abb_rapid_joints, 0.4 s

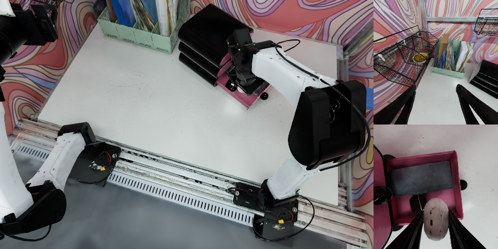R joints 31 105 77 -49 21 62, 362 -158 89, 38 -19 -91, -55 -83 -5, 41. L joints 26 35 68 -50 11 3, 198 362 387, 93 23 -27, 24 -97 0, 72. Camera -96 -66 696, 38 10 -92, 28 -96 0
T_ROB_R: MoveAbsJ [31.1,104.6,77.1,-49.0,20.7,62.4], vmax, fine, tool0;
T_ROB_R: g_MoveTo 40.6;
T_ROB_L: MoveAbsJ [25.9,35.1,68.4,-49.7,11.4,3.2], vmax, fine, tool0;
T_ROB_L: g_MoveTo 71.8;

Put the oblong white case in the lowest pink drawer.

T_ROB_R: MoveAbsJ [30.9,107.8,72.9,-43.6,22.3,61.9], vmax, fine, tool0;
T_ROB_R: g_MoveTo 17.6;
T_ROB_L: g_MoveTo 71.7;
